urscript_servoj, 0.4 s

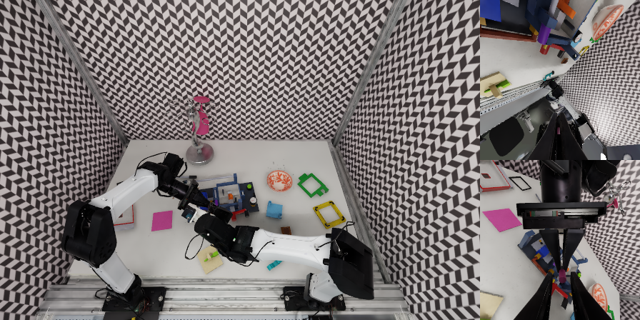R joints 71 86 57 -6 39 -19, 239 48 186, 80 38 -46, 60 -53 61, 28. L joints -19 99 75 -59 60 -53, 269 61 171, -22 -84 -50, 59 -52 61, 3. Camera -107 -60 880, 63 0 -77, 0 -100 -1
servoj([1.2314, 1.5056, 0.9907, -0.1077, 0.6830, -0.3256]) # right
rq_move(177) # right
servoj([-0.3276, 1.7246, 1.3164, -1.0214, 1.0401, -0.9305]) # left
rq_move(247) # left

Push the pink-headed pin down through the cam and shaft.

servoj([1.2293, 1.5070, 0.9896, -0.1050, 0.6808, -0.3254]) # right
rq_move(202) # right
rq_move(255) # left
